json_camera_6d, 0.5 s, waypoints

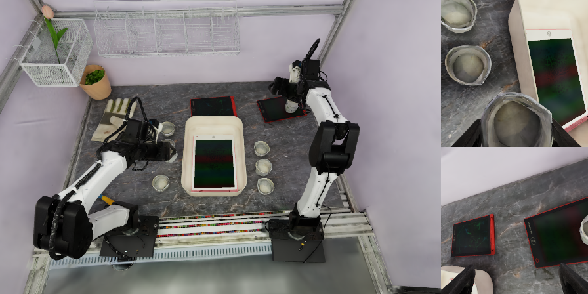R 247 -239 982, -35 -21 91, 90 20 39, 89. L -209 18 897, 39 4 92, 92 -4 -39, 61. Camera 916, 2 -50 -87
{"right": {"position": [0.247, -0.239, 0.982], "rotation": [0.269, -0.956, -0.118, 0.896, 0.203, 0.394], "gripper": 0.089}, "left": {"position": [-0.209, 0.018, 0.897], "rotation": [-0.019, -0.999, 0.048, 0.919, -0.036, -0.392], "gripper": 0.061}}

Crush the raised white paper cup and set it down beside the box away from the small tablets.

{"right": {"position": [0.330, -0.229, 1.040], "rotation": [0.190, -0.976, -0.105, 0.981, 0.186, 0.051], "gripper": 0.090}, "left": {"position": [-0.244, 0.047, 0.943], "rotation": [0.111, -0.994, 0.013, 0.990, 0.109, -0.089], "gripper": 0.057}}
